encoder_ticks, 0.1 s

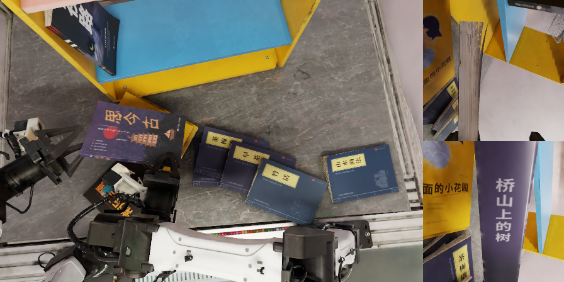R joints 80 124 105 -70 62 6, 221 83 164, 86 -17 -48, 45 -20 87, 12. L joints 26 67 41 -35 69 -45, 275 259 200, 55 -77 -32, 39 -11 92, 55. Camera 142 -7 756, 18 -1 -98, -9 -100 0
2955,3464,3241,1250,2750,2114,12,2341,2811,2517,1652,2832,1533,55

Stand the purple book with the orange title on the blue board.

2943,3404,3130,1344,2772,2133,0,2367,2865,2622,1433,2739,1757,54
